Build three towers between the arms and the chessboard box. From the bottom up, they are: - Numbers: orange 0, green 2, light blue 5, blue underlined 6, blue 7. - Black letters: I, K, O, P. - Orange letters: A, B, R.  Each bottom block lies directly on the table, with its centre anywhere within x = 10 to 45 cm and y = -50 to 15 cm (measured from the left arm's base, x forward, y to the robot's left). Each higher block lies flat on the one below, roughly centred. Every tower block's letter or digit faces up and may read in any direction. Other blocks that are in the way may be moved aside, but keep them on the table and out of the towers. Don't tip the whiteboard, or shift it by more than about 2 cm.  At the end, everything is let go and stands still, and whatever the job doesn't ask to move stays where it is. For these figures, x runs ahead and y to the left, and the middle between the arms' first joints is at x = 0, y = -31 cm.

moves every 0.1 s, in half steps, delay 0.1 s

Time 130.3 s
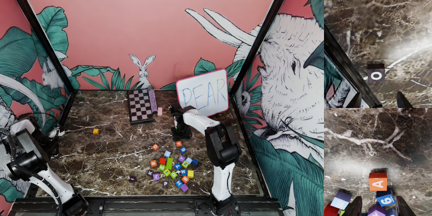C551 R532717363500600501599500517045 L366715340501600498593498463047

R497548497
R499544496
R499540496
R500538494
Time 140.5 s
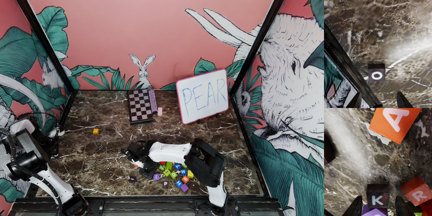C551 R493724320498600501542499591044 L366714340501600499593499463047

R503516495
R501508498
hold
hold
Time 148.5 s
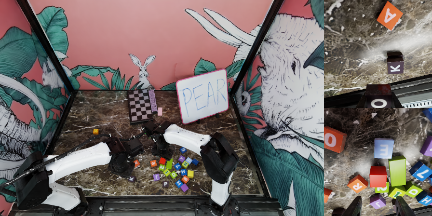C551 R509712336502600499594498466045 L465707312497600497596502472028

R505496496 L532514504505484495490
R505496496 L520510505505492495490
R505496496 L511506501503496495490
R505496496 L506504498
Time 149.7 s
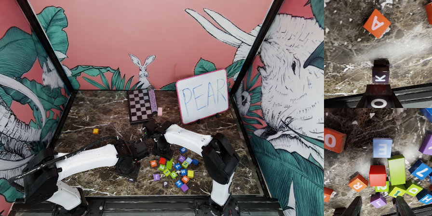C551 R509711335501600499593498464045 L470710312499600499598500481028

L502496499
L502496499
L502496501
L501496502
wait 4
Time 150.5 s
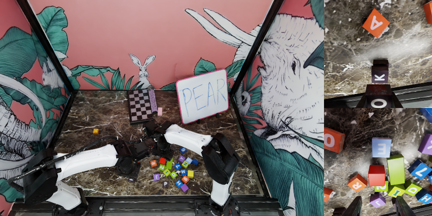C551 R510711335502600499593498464045 L471710312500600499598500480028

hold
R496516501 L503506495500502500490
R494530502502498501500 L506512490
R494542502 L504520491
R493550504 L502526493
R488546508 L496532495
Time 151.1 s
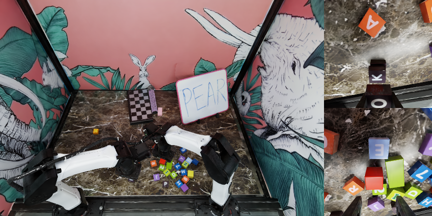C551 R510714334502600498593498464045 L471711311501600499598499479028

R488546508 L497536497
R489544507 L499536496
R491542505 L499534496
R491536505 L499532498
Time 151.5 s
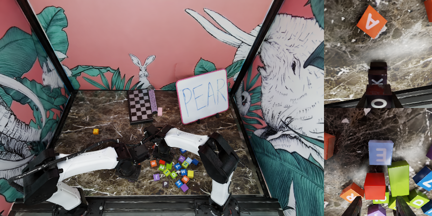C551 R510718335501600499593499464045 L471714311502600500598498479028

R493532504 L497530497
R493528504 L497526497
R494524502 L495522495
R494522502 L495518495497500505490
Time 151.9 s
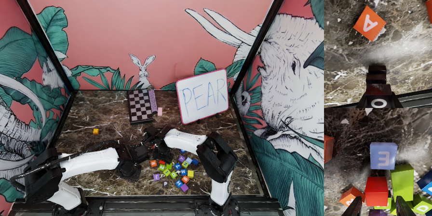C551 R510720335500600500593500464045 L472715311502600500598498480028

R496520501 L492518494498500507490
R498520499 L492518494498500507490
R498520499 L492518494498500507490
R498516499 L493516496497500505490
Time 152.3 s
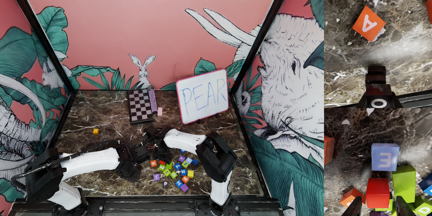C551 R509721335500600500593500464045 L472716311502600500598498479028

R498510501 L495508497
R499504502
hold
hold
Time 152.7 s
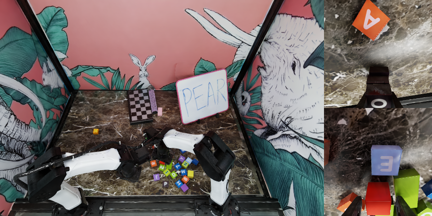C551 R509723335501600500593499464045 L471718311500600499598500479028

hold
hold
R502500499499498498474 L498500501501500502527
R502500499499498498474 L498500501501500502527
R502500499499498498486 L500500500501500502518
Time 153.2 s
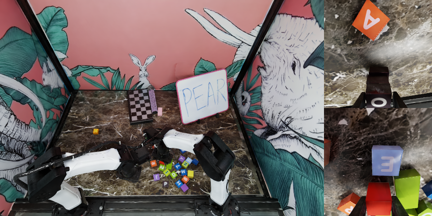C551 R509723336501600500593499464030 L471718311500600499598500480045

R502500499499500498491
R502500499499500498491
R502500499499500498491
R502490499 L499488502
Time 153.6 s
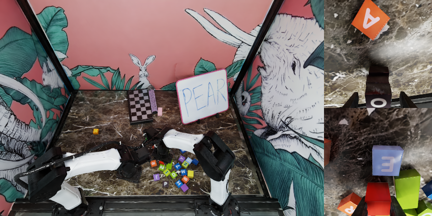C551 R509723336501600500593499464028 L471718310499600499598500480054

R502482499 L499478502
R505460509499494498490 L495436504502500499500
R506438521500490500490 L491396506505500496500
R524442564503466503490 L460368513513500494500
R545454597503444503490 L421362515519500495500
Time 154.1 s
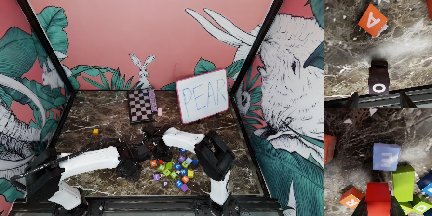C551 R509720336502600498594497467028 L471713311499600499598501479054

R566478619501428502490 L370402517527500499500
R565496623500414500490 L342440522532500502500
R545520587500424500490 L328476524534504503500
R525532555500440500490 L329496526536506503500
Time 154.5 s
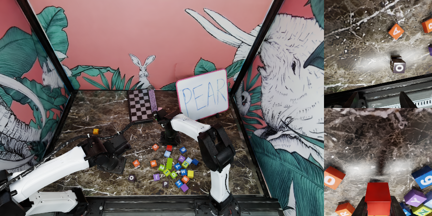C551 R518716354501600499600499490028 L458694315507599514599496484054

R507526525502462501490 L340500529538512502500
R492516517505476505490 L351498532540518502500
R492510515506488507490 L380496531535526501500
R495512512505494505490 L408494534535534501500
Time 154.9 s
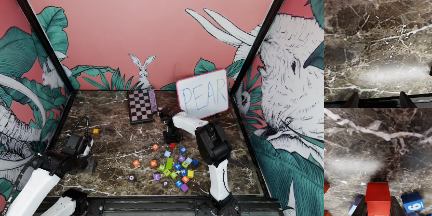C551 R522722359503600497599498514028 L427694318503595532600498496054

R496510509 L457492531529542500500
R496508507 L488488530529542498500
R496502507 L510484530525538499500
R496502507 L513486525520528499500
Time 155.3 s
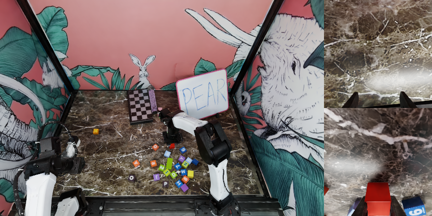C551 R522723360502600498599498517028 L412695319504591540600499491054

R496502507 L510488522516518500500
R496502507 L507488519514512498500
R495502505 L505490517512508499500
R497502505 L505490517512506499500
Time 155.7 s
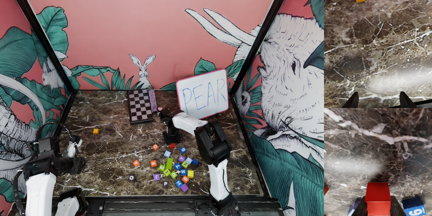C551 R522723360502600498599498517028 L413694320507590542599500484054

R497502503 L504492515510506499500
R497502503 L503494510508504500500
R497502503 L502496506
R497502503
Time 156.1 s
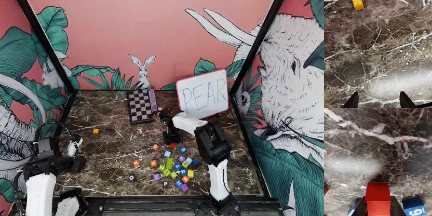C551 R522723360502600498599498517028 L414693322509588546598500481054

R497502503
R497502503
R497502503
R497502503
R497502503
R497502503502500501519
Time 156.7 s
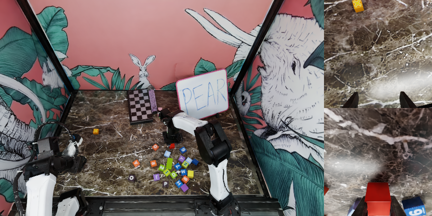C551 R522723360502600498599498517028 L414693322509588547598500481054

R497502503502500501519
R497500503501500502514
R500494500
R499494498
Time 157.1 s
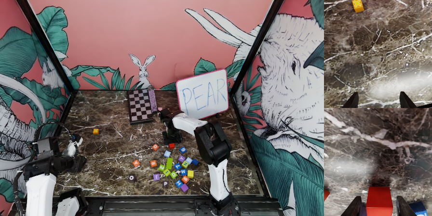C551 R521724361501600500599499517046 L414693322509588547598500481054

R499494498
R499484498
R499474498
R496444495500496500500
R495416489500492500500
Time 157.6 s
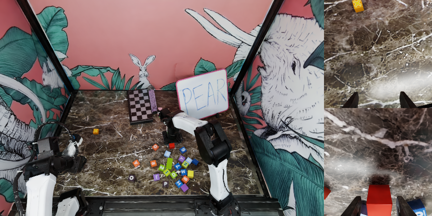C551 R521723361501600499599499517046 L414693322509588547598500481054

R487414466501470502500
R478418444502450501500
R467442410501420502500
R461466386500400500500
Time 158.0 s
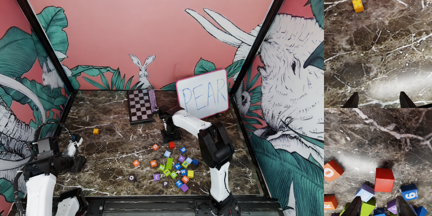C551 R518713357501600500595499531046 L414693322509588547598500481054

R464486375498388499500
R461488380500384500500
R463488402501394502500
R465488418504406505500
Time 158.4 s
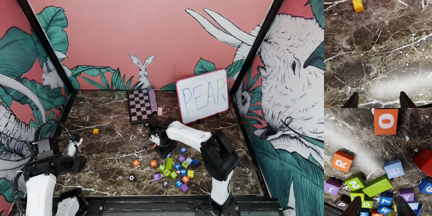C551 R512712340502600498570500572046 L414693322509588547598500481054

R478502448504434505500
R487516468504458505500
R493516489504478505500
R493512498504488505500
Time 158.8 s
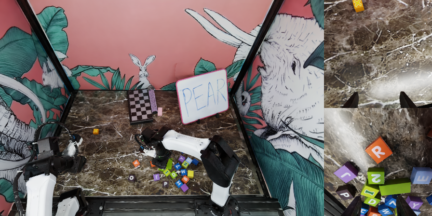C551 R508714328503600498536501593046 L414693322509588547598500481054

R492502502504494505500
R494500500504496505500
hold
R499500496
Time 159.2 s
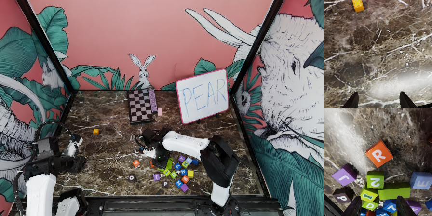C551 R508715329501600499533501594046 L414693322509588547598500481054

R499498496
R499496496
R499496496
R499494496
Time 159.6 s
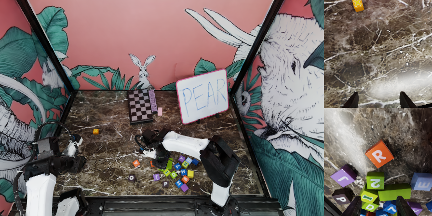C551 R508716329501600499533501595046 L414693322509588547598500481054

R499492498
R498494501
R498496501
hold
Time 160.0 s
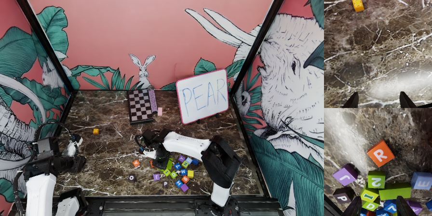C551 R508715328500600500532500595046 L414693322509588547598500481054

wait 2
R499514496500506500500
R500528492499512498500
R500540494499512498500
R499546498499512498500
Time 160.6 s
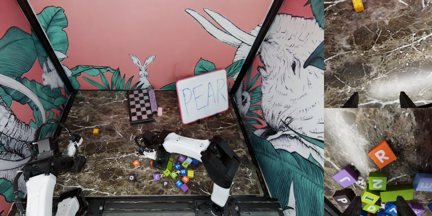C551 R508716328500600500533500594046 L414693322509588547598500481054

R499546502500508500500
R499548502499506498500
R501542502498506499500
R499538502498506499500
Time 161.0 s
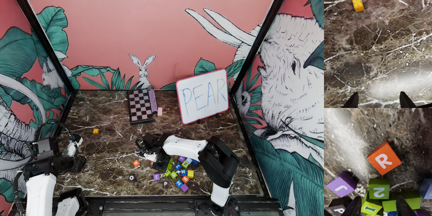C551 R508721327499600501535500594046 L414693322509588547598500481054

R501534502497506497500
R501532502499506496500
R504528499497506497500
R506522498497506497500
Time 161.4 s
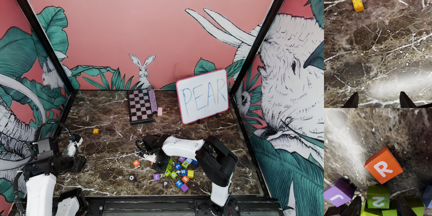C551 R507724328498600501535499594046 L414693322509588547598500481054

R506518498496504495500
R504516499496504495500
R504516499496504495500
R504516499496504495500
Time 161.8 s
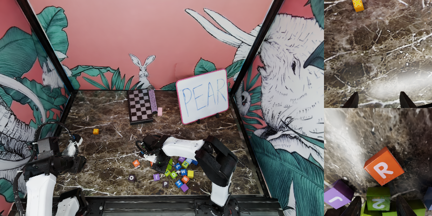C551 R507724328499600501535500594046 L414693322509588547598500481054

R504512499497504497500
R501506502
hold
hold
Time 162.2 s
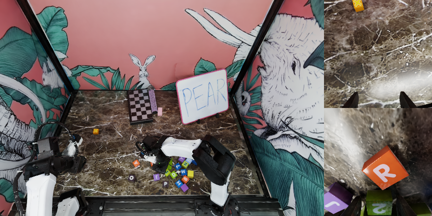C551 R508726327501600500536500593046 L414693322509588547598500481054

hold
hold
R499498502500500500472
R498498501500500500472
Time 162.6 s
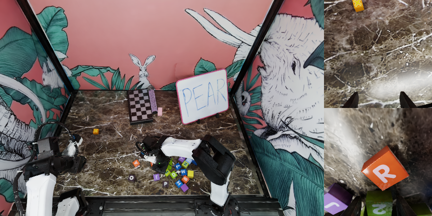C551 R508726327501600500537500593046 L414693322509588547598500481054

R498498501500500500485
R502500499500500500491
R500500500500500500491
R500500500500500500491
R500490500
R500478500
R500442500
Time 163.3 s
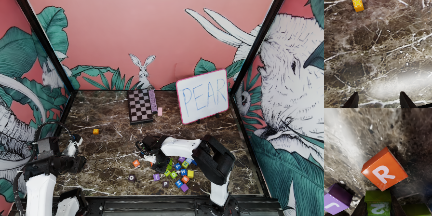C551 R508726327501600500537500593029 L414693322509588547598500481054

R501406502
R496396522502508501490
R494398539502516501490
R488434578499534498490
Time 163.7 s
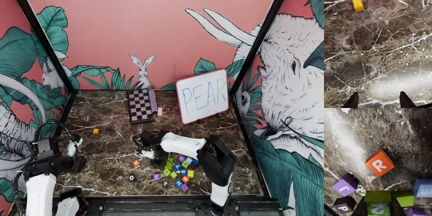C551 R504715330499600501538500593029 L414693322509588547598500481054

R484468608495546495490
R480500617492552492490
R484516608492550492490
R493520564492536492490
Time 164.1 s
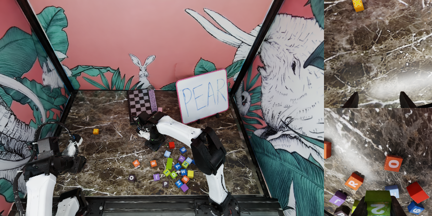C551 R498710350498600503558499582029 L414693322509588547598500481054

R499524534495524495490
R507522504495512495490
R510520497495506495490
R505514496
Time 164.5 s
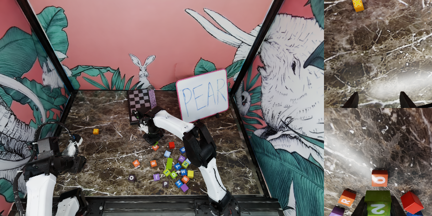C551 R497713357499600501567500574029 L414693322509588547598500481054

R505510496
R505508496
R505504496
R505504496
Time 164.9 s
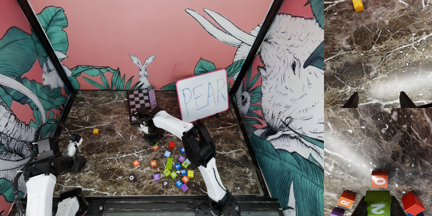C551 R497714357500600500568500574029 L414693322509588547598500481054

R505504496
R505504496
R505504496
R505504496
R506504498
R506504498
R503504497
R501504498
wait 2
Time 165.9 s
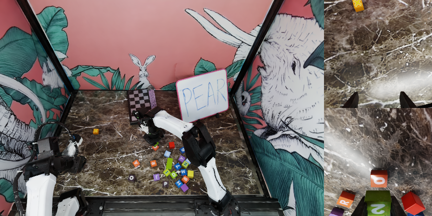C551 R498714357501600500568500573029 L414693322509588547598500481054

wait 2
R502506499500504500490
R502514501500506500490
R503520503
R498522507
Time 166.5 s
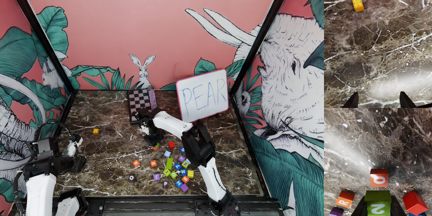C551 R499716356502600498569500572029 L414693322509588547598500481054

R494524510505502505490
R493526512505502505490
R491522513505502505490
R490516515505500505490
